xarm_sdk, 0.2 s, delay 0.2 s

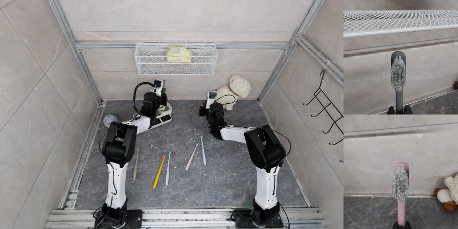R 561 -120 179, 98 11 -16, 9 -99 -10, 6. L 609 122 227, 94 -34 -6, -34 -94 2, 6. Camera -122 86 885, 64 -1 -77, -1 -100 1
right.set_servo_cartesian([561.2, -120.0, 179.4, -148.6, -79.1, -25.5])
right.set_gripper_position(58)
left.set_servo_cartesian([608.5, 121.8, 227.5, 166.3, -86.3, -6.1])
left.set_gripper_position(56)

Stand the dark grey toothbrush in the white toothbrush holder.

right.set_servo_cartesian([552.3, -118.1, 134.7, -149.8, -78.7, -24.8])
right.set_gripper_position(0)
left.set_servo_cartesian([605.9, 121.9, 152.4, 165.0, -85.0, -4.8])
left.set_gripper_position(0)
